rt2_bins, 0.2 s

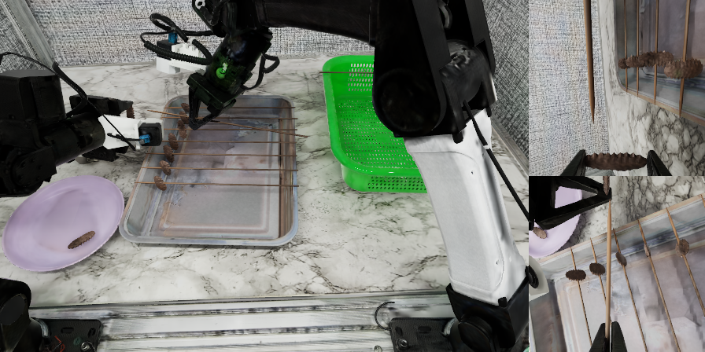R 330 91 134, -12 58 -81, 89 -30 -34, 2. L 357 222 126, 88 -27 -39, -40 5 -92, 45. Camera -124 -39 500, 66 2 -75, 0 -100 -2

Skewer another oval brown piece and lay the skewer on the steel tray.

0 128 128 128 128 128 128 255 128 128 128 128 128 127 134
